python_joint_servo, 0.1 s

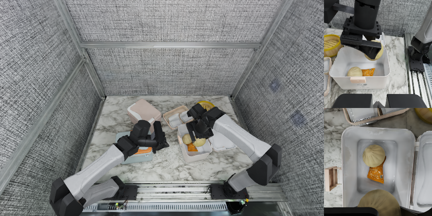R joints 35 90 85 -73 6 20, 229 -147 180, 22 3 -97, 25 -97 2, 70. L joints -41 62 51 -21 35 19, 180 37 219, 15 -89 -43, -98 -17 2, 0. Camera -121 66 900, 63 -1 -77, -1 -100 0
right.servo_j([0.611, 1.564, 1.478, -1.277, 0.098, 0.345])
right.gripper.move(0.070)
left.servo_j([-0.710, 1.074, 0.885, -0.370, 0.613, 0.329])
left.gripper.move(0.000)

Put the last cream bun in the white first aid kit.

right.servo_j([0.617, 1.531, 1.329, -1.133, 0.096, 0.390])
right.gripper.move(0.064)
